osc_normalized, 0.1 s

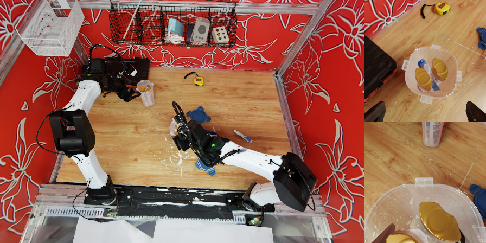R 257 7 130, 57 51 -64, 66 -75 0, 70. L 475 241 155, 46 -57 -68, -77 -63 2, 92. Camera -112 -10 908, 48 1 -88, 4 -100 1

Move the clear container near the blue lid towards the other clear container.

[-0.003, 0.005, -0.038, 0.006, -0.003, 0.016, -0.27, 0.006, -0.004, -0.028, -0.006, -0.014, -0.046, -0.99]
